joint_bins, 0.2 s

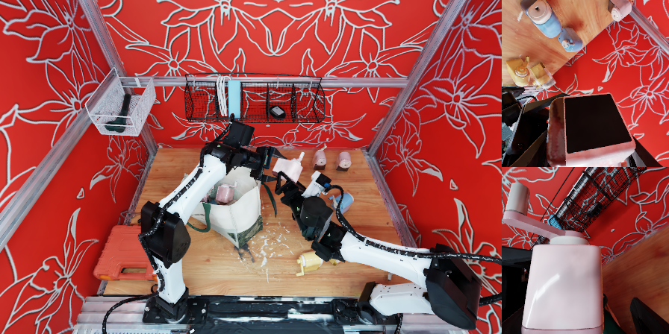R joints 51 76 42 32 38 49, 330 -60 279, 97 22 -3, 13 -67 -74, 87. L joints -27 106 105 -43 47 -102, 360 -31 301, 9 -88 -47, 77 -24 60, 67. Camera -135 67 880, 65 0 -76, 0 -100 0

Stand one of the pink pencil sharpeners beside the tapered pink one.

129 127 127 128 129 130 132 128 127 127 129 127 127 73
